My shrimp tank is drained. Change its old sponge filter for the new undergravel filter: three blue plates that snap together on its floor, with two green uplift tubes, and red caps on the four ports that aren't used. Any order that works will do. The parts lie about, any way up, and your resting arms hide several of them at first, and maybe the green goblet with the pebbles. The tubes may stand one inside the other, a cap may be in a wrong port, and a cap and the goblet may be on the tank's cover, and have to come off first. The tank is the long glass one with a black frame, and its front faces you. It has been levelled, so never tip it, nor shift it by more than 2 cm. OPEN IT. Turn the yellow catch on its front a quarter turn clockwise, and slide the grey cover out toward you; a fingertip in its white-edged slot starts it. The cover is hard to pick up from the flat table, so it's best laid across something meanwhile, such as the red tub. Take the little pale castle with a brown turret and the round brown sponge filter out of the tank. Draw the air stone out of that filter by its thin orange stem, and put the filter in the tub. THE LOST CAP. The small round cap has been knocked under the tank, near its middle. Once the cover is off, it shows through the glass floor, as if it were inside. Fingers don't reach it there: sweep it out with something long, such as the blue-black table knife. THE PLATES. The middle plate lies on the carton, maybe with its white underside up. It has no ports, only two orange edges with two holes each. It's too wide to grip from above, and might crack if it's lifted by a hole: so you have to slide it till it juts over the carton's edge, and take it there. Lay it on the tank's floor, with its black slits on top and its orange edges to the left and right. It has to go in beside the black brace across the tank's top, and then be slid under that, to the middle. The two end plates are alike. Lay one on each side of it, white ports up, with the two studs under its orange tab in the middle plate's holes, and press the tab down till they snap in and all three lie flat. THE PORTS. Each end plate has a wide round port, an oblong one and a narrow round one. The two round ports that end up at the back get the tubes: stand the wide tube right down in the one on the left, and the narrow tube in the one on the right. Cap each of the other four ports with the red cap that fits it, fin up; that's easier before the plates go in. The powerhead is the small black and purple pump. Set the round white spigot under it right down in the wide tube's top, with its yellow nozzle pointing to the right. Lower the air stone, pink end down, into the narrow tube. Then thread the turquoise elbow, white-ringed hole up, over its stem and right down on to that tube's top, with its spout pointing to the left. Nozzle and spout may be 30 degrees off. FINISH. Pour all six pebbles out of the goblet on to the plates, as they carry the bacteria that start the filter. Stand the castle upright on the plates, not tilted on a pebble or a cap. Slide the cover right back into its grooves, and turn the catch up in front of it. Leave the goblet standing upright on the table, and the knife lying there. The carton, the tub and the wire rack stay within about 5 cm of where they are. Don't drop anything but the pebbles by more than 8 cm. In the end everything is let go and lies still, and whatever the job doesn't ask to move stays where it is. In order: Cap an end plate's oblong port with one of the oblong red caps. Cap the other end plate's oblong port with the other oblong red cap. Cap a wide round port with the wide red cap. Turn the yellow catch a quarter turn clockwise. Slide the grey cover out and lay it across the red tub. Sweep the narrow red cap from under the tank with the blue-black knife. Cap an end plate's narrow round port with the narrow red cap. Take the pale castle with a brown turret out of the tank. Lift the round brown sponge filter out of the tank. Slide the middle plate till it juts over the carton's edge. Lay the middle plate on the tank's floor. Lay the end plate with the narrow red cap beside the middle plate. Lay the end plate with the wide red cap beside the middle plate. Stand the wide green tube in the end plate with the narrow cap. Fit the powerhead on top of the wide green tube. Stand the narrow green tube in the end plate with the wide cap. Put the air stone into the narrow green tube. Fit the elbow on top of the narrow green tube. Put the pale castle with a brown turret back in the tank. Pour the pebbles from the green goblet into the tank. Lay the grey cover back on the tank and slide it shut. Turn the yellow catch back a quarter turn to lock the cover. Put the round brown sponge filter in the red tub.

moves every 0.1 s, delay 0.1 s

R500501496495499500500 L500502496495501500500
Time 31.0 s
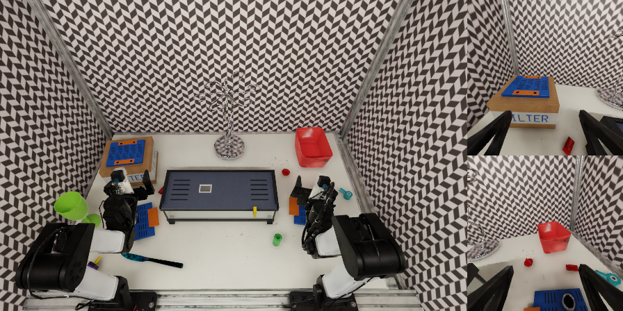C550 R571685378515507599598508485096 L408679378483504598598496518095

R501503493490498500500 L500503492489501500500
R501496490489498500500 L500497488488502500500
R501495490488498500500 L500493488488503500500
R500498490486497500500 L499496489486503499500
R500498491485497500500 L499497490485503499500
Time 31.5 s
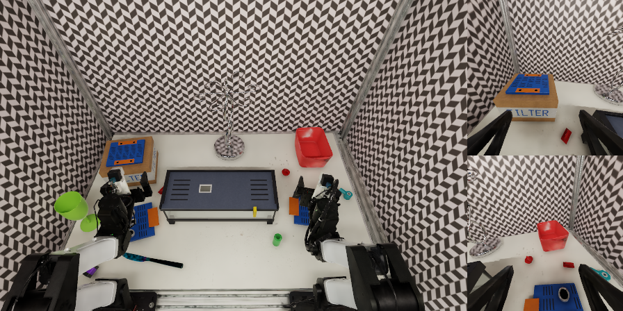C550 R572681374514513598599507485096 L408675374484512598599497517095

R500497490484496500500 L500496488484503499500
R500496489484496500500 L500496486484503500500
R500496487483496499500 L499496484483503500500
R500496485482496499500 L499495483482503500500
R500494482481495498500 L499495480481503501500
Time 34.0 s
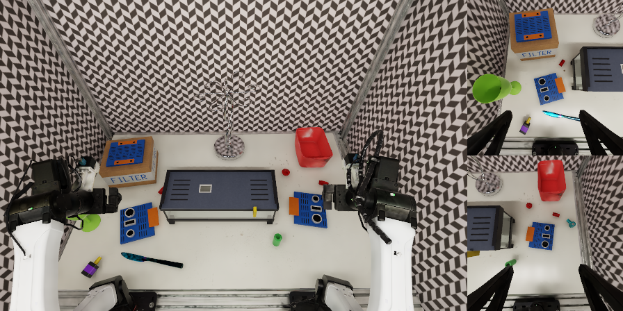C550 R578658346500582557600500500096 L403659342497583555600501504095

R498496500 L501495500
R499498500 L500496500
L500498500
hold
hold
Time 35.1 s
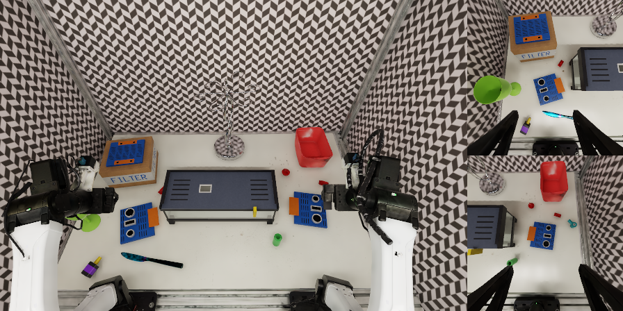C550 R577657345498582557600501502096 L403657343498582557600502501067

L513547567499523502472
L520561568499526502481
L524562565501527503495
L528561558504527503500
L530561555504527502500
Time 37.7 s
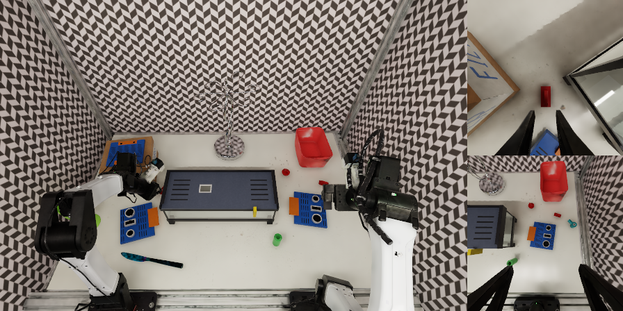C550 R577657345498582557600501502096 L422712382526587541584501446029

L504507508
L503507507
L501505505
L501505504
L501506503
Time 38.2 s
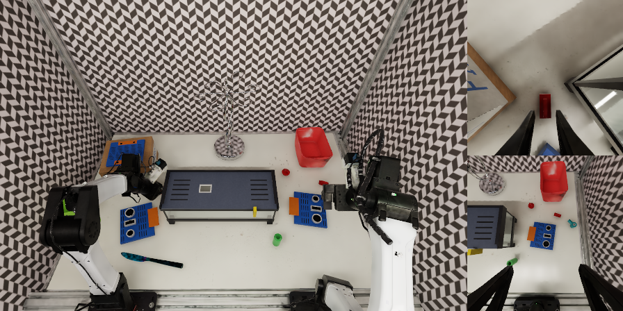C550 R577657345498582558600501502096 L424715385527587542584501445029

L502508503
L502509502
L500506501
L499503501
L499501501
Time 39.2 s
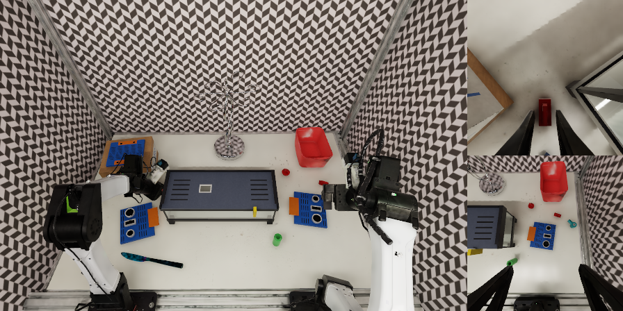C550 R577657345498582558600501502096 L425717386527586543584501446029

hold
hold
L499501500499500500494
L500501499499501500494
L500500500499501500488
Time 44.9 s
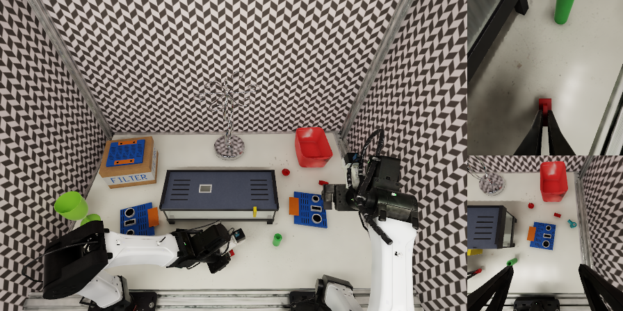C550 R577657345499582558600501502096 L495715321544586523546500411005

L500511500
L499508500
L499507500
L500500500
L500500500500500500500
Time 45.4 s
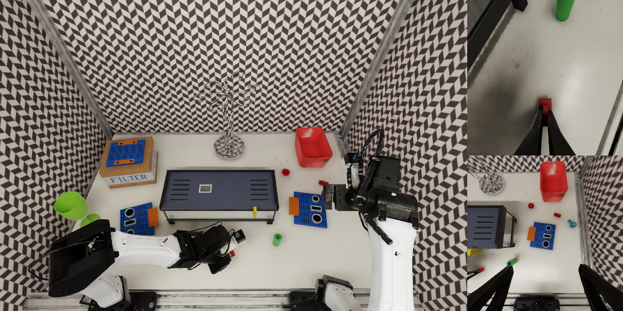C550 R577657345499582558600501502096 L496717321545586524546500411005

hold
hold
L499500500500500501514
L499500500500500501514
L499501499500500501510
L499501499
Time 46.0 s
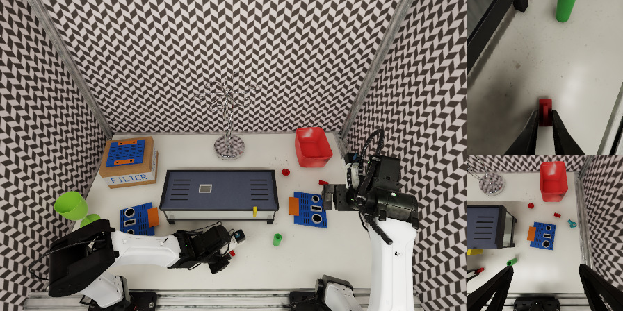C550 R577657345499582558600501502096 L496717321545586524546501411018

hold
hold
L490492494498500503500
L481483490497500505500
L479476489494500510510
L484472491493501514510
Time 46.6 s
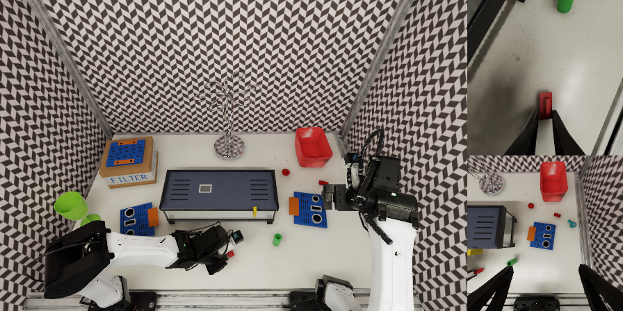C550 R577657345499582558600501502096 L492716320541588523547501412020

L492474495488501524506
L493479495484501532500
L495487496482501536500
L492492495481500536500
L487507492485500528500
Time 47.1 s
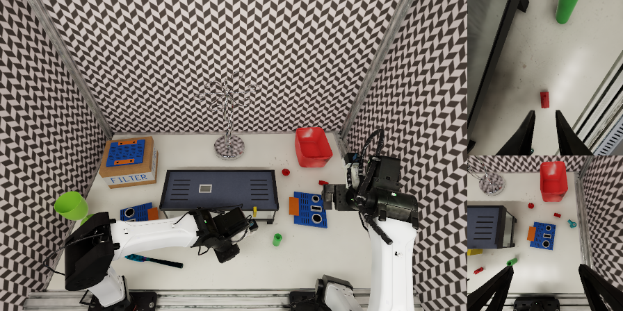C550 R577657345499582558600501502096 L498705323518598512546502411028

L486519492489500519500
L481519490492500513500
L487511493495500507500
L492503495497500504500
L494501496497500502500
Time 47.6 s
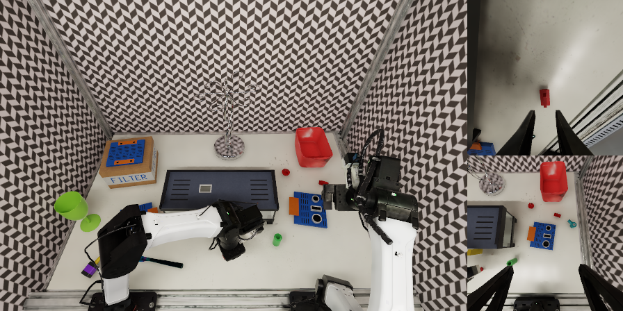C550 R577657345499582558600501502096 L497709322500600503545503411028

L494501497497500502500
L495501497497500502500
L495501497498500502500
L496501497
L498501498
hold
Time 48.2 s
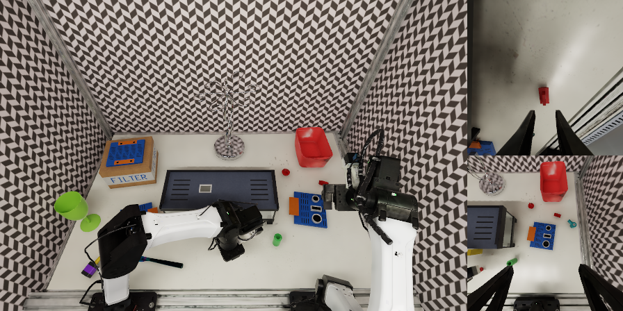C550 R577657345499582558600501502096 L496709321499600501545502411028

hold
hold
hold
L499508501500497499500
L499514502500495499500
L500515503500494499500
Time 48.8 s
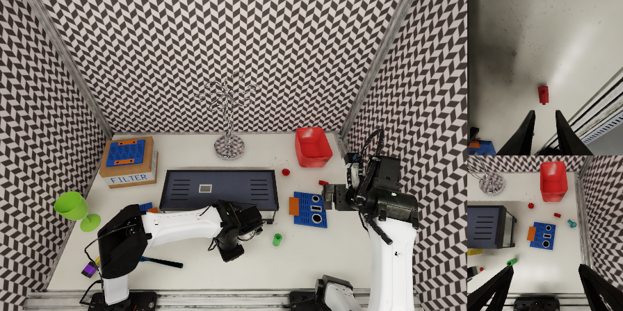C550 R577657345499582558600501502096 L495710321498600501546501411028

L503513504501495498500
L505512505501497497500
L503512504501497498500
L503509504
L503508504
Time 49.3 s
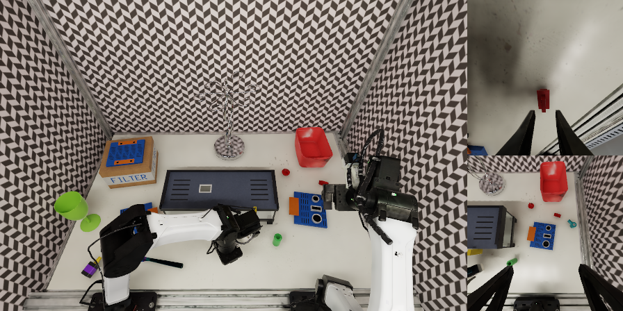C550 R577657345499582558600501502096 L494715320497600500548501413028

L503508504
L502509503
L502509503
L502506503
L503504504
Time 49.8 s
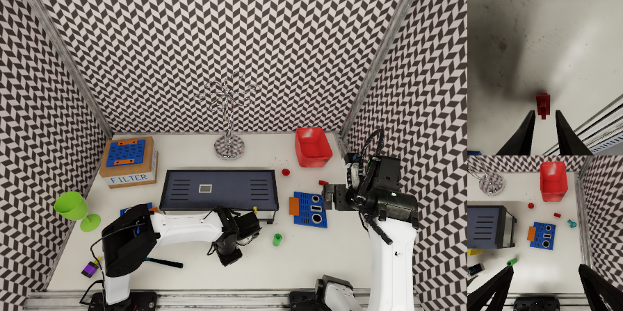C550 R577657345499582558600501502096 L494718320497600500549501413028

L502502503
L502502503
L501502503
L502502503
L501501503
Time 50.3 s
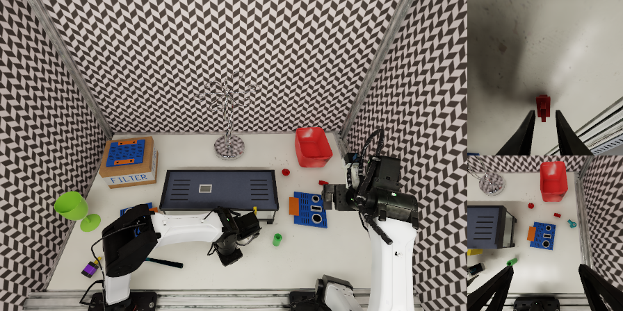C550 R577657345499582558600501502096 L494718320498600500549501413028

L501501502
hold
hold
L500500500500501501494
L499500500500501501494
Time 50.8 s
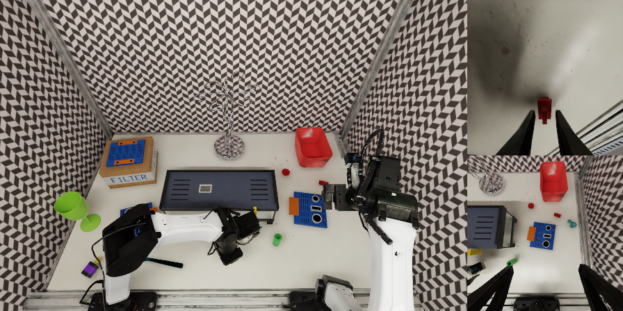C550 R577657345499582558600501502096 L494718321499600500550501414027

L500500500500501501488
L501499500500501500488
L501498500500501500490
L502498501500500499490
L501499500500500500494
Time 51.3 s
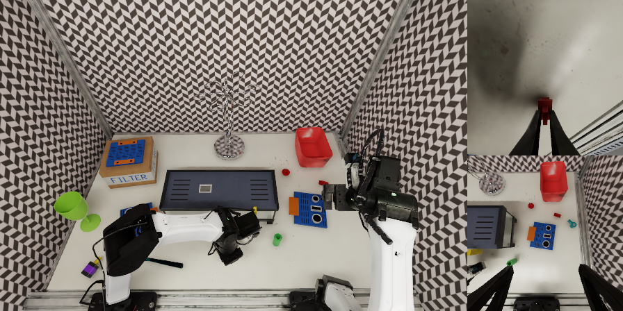C550 R577657345499582558600501502096 L494718321498600500550501414009

L501499500500500500495
hold
hold
hold
hold
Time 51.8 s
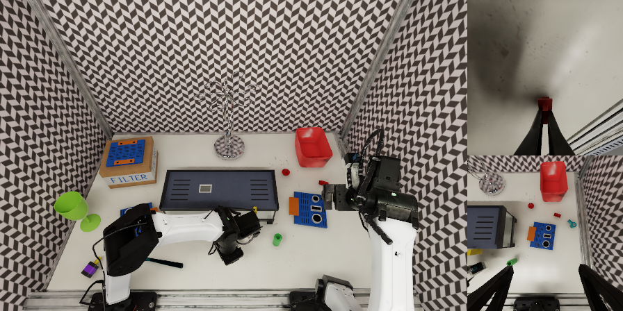C550 R577657345499582558600501502096 L495718321499600500550501414005

hold
L499500500500500500504
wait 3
L497488499500501501500
L495475499
L486469501500502501500
L480464504501503498500
L458466508502505497500
L438471510501507498500
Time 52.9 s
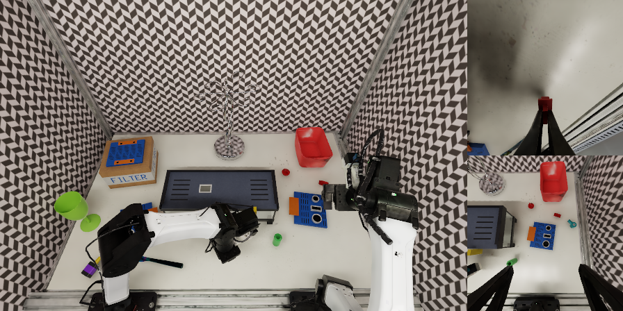C550 R577657345499582558600501502096 L491712321497600499549501413005

L422478509500508500500
L419481508500510501500
L420482507500512500500
L420482506500513500500
L421482507500514500500
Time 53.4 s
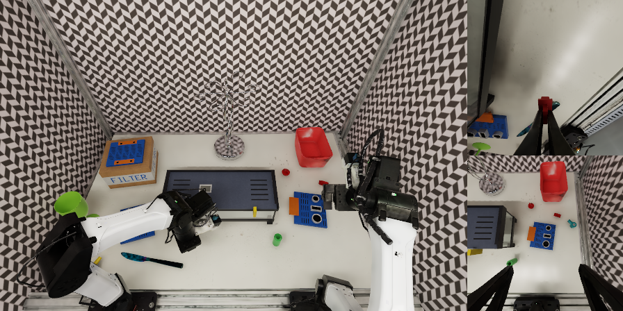C550 R577657345499582558600501502096 L460705326498600499547500412005

L421483505500515500500
L421483504500516501500
L421484503499517501500
L423485505500517501500
L424486508500517500500
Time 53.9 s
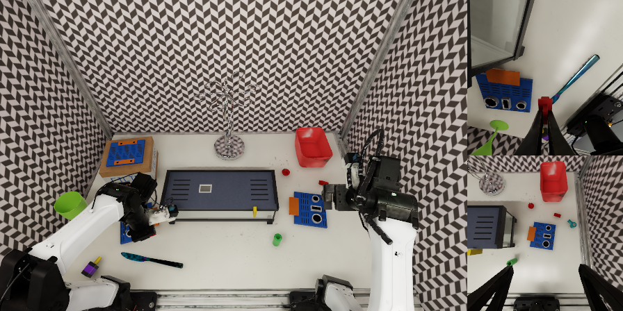C550 R577657345499582558600501502096 L426698331497600500544501410005

L437495523502517500500
L448504539504516500500
L467520550504515500500
L478529556505512500500
L488529542506509500500
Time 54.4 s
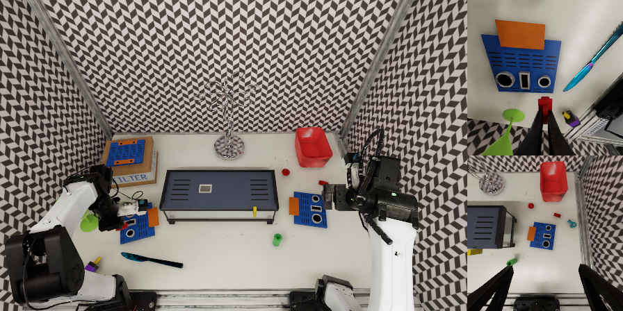C550 R577657345499582558600501502096 L402702340497600496536497407005

L494528527506505500500
L497515515506503500500
L499507507504502500500
L500502505503501499500
L500501503
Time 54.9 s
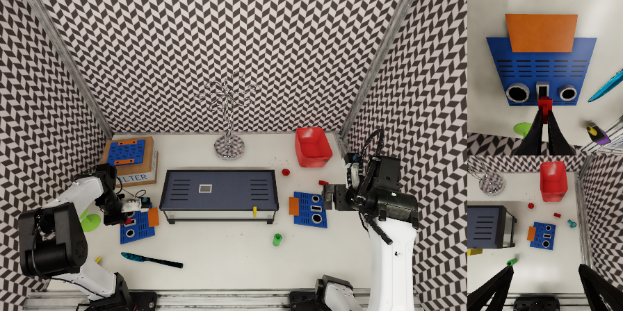C550 R577657345499582558600501502096 L400710348497600499530500405005

hold
hold
hold
L502500499
L503500500
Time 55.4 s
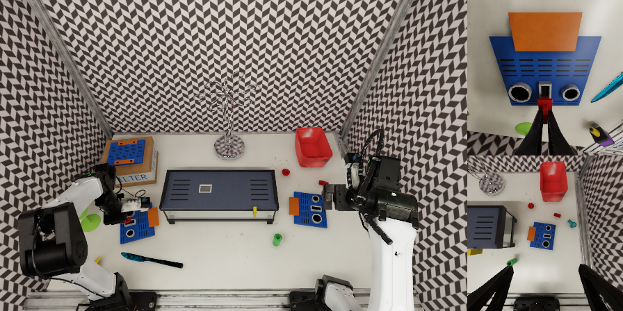C550 R577657345499582558600501502096 L399711348496600500530501405005

L502499500
hold
hold
hold
hold
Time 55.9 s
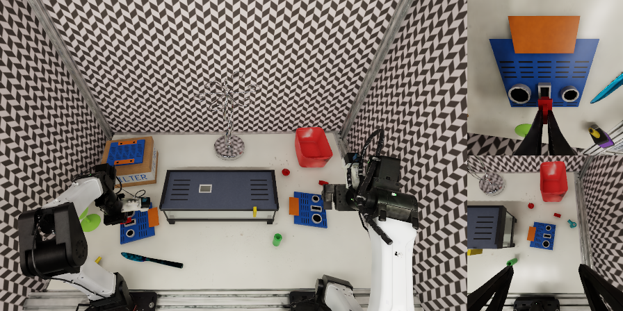C550 R577657345499582558600501502096 L400711348498600501530501405005

hold
L500500500499499505500
L500500500498499509500
L500501500497499512500
L500501501496498513500
L500502501496498513500
L500503501496498513500
L499501501497498510500
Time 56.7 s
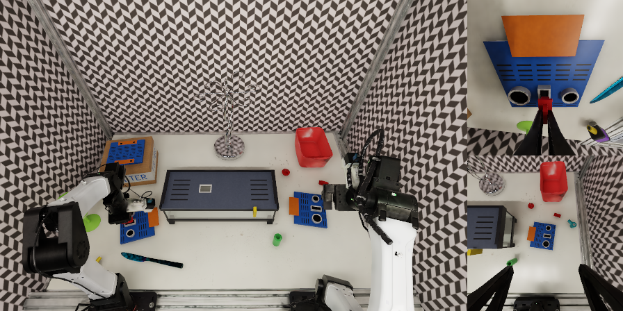C550 R577657345499582558600501502096 L401711349487599498529502404005

L497500501498498507500
L495499501499498505500
L496499501499499504500
L497499501499499504500
L497499501499499503500
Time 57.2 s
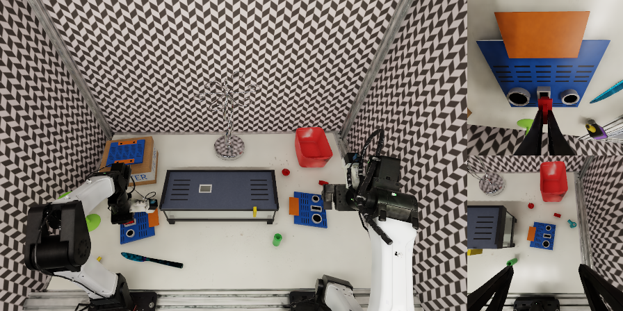C550 R577657345499582558600501502096 L401712348483598497529502404005

L498499501
L499498502
L500498503
L501499502
hold
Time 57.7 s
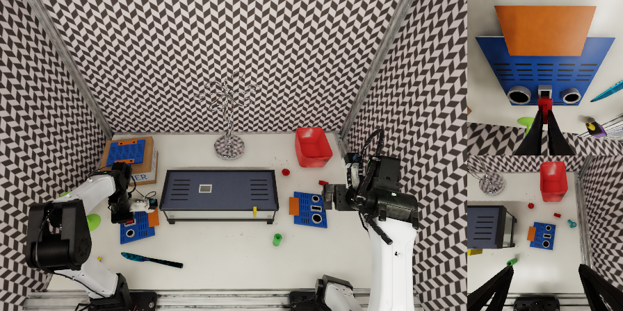C550 R577657345499582558600501502096 L401712349480598496530502405005

hold
L500502500
L500504501
L500506500
L500506500
L500505501
L500505500
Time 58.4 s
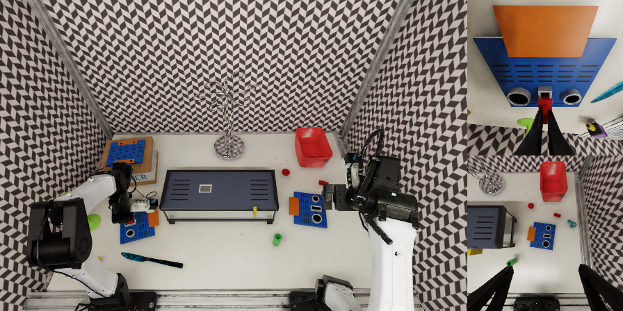C550 R577657345499582558600501502096 L401712349480598495530501405005

L502505499
L503505499
L504505499
L505505499
L505505500
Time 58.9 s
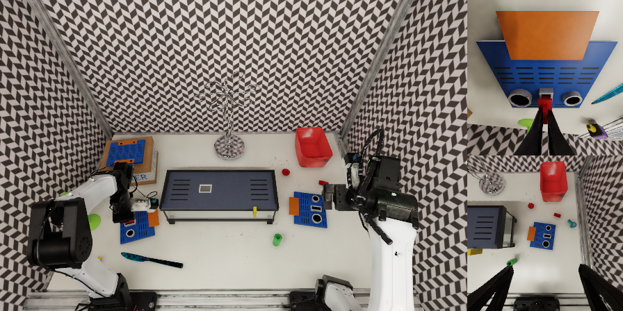C550 R577657345499582558600501502096 L402713349480598496530502405005

L505504500
L503504500
L502503500
L501503500
L501503500
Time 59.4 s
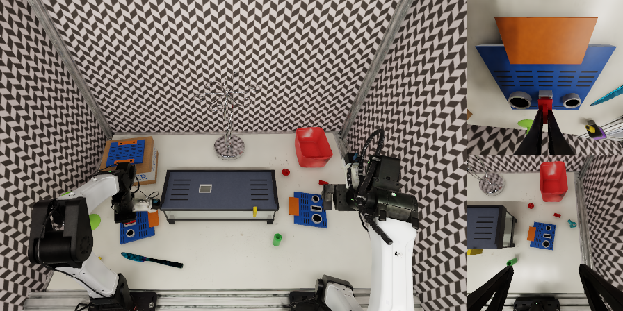C550 R577657345499582558600501502096 L402713349479598495530502405005

L501503500
L501503500
L501503500
L501503500
L502502500
L502502499
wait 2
L502500500501501495500
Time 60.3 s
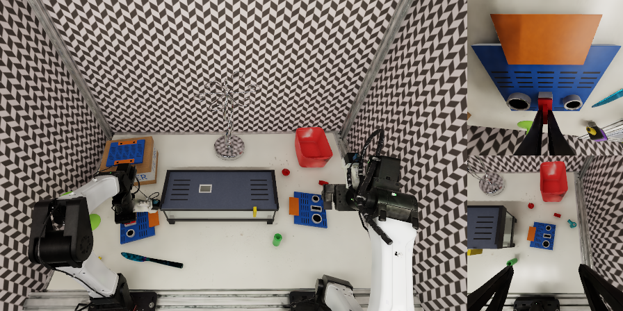C550 R577657345499582558600501502096 L402714349479598495530502405005

L503500501503501490500
L500501501503501488500
L498500501504501487500
L496501500504501491500
L494503499504502494500
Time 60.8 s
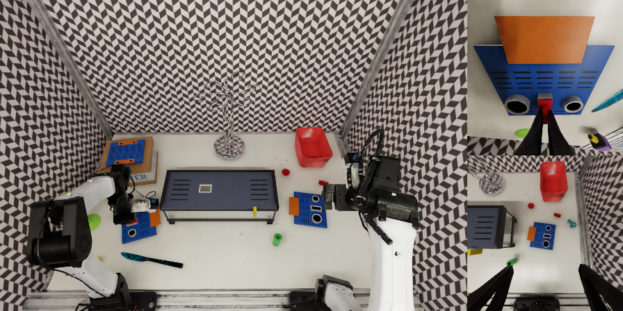C550 R577657345499582558600501502096 L403715350491600497531500405005

L493504499503502497500
L493505498
L493507497500501500500
L493507496
L493506496
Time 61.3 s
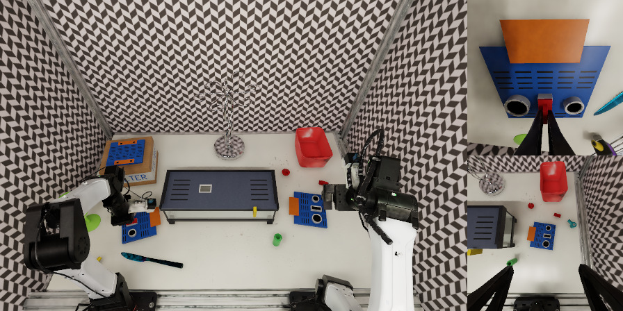C550 R577657345499582558600501502096 L403715350497600500530501405005

L493506496
L493506496
L493506496
L493506496
L493506496
L493506496
L493506496499500502514
L493506496499500502511
L493505497499500502507
L494505495498500502500
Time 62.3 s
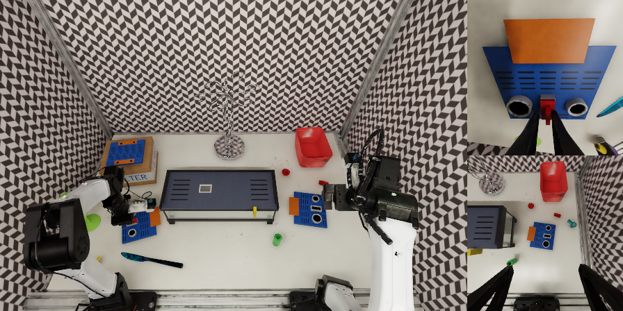C550 R577657345499582558600501502096 L403716350497600502530503405016

L494505494497500502500
L494504494497500502500
R503506508498509506460 L495495491496500502500
R506513516496518512460 L495485490496500502500
R510523528492530519460 L494477493497500502500
R513530536490538522471 L494470495
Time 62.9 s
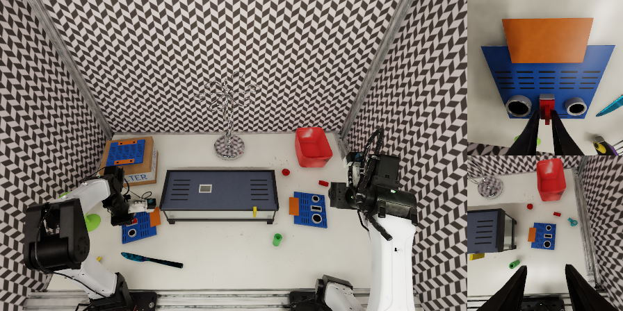C550 R578659347498583556599507493052 L403715349497600500530501405016

R515534540488543523480 L494472500
R514532541489545522494 L494477501502500502500
R513525541491547519500 L495485498
R513525542491548518500 L495487499
R513528541489549516500 L495488500
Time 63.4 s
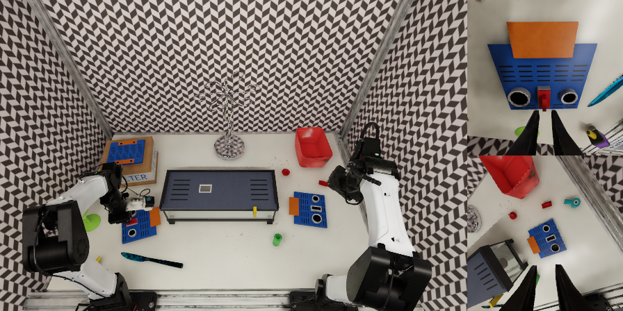C550 R583676362497593537577525442028 L403711349497600498530499405016

R513531539487550515500 L495488500
R512532537486551512500 L495489501
R512532535485551510500 L496492502
R511533531484552508500 L498496502
R511535529482552507500 L500500500
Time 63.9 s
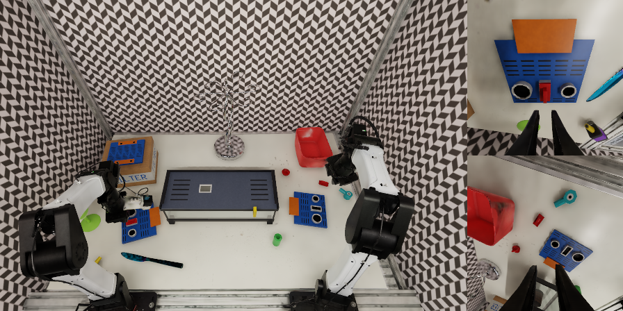C550 R589689380498597522526522406028 L401708349495600500530501405016

R510536527482549505500 L500501500
R510536526483546503500
R505537513486532502500
R500538499488520500500
R497527489490510500500
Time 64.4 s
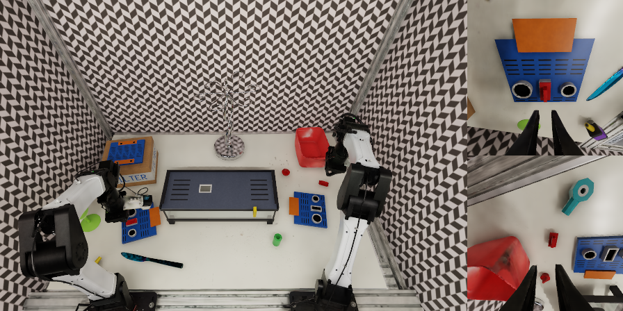C550 R594703395499599510474510404028 L401708349495600500530501405016

R497516489493505499500
R497512490494502499500
R497511489493501499500
R496510489493500499500
R496510489493500499500
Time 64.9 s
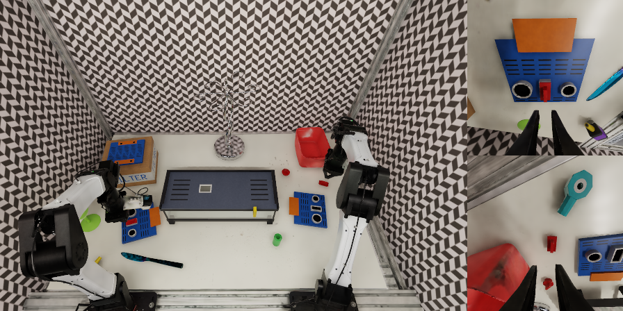C550 R594706395499600509467508406028 L401708349495600500530501405016

R496509489494500499500
R497508490494500500500
R499505493496500500500
R500502497
hold
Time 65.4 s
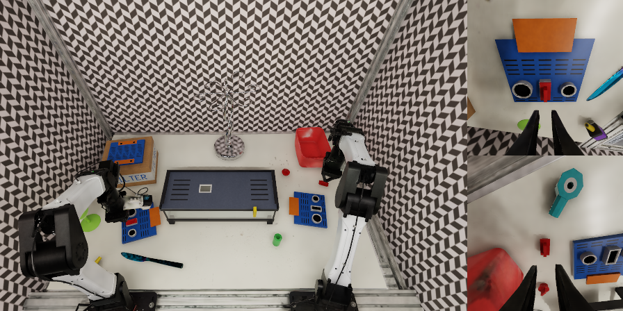C550 R592709393500600503467502405028 L401708349495600500530502405016

R501498501
R501498501
R500498501
R500498501
R500498501
R500498501
R500498501
R500498501
R500498501
R500498501
R500498501
R500498501
R500498501
R500498501
R502506503
R503512504
R503515505502500500500
R502519503
R502521500
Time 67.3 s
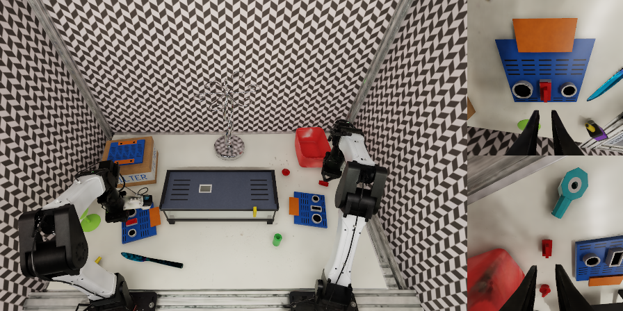C550 R593710393501600504467504406028 L401708349495600500530502405016

R502519501
R502515501
R501515500
R501517499498501501500
R501519497
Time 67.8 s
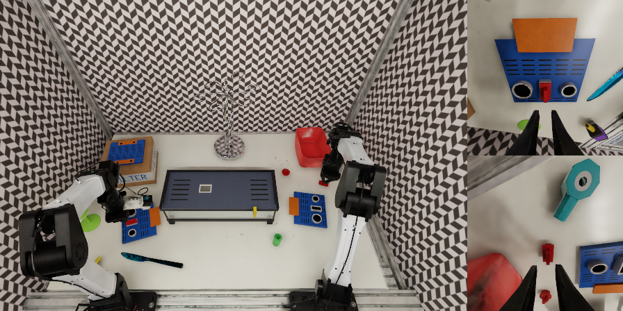C550 R593713394501600505467505406028 L401708349495600500530501405016

R501519497
R501517497
R501515497
R501513498
R501512498
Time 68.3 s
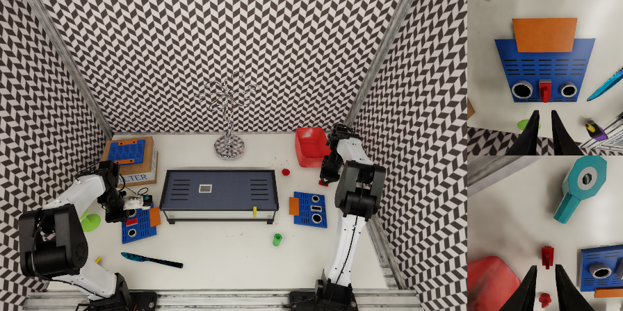C550 R593715394501600505467505406028 L401708349495600500530501405016

R500512497
R500512497
R500511497
R500507498
R500503499
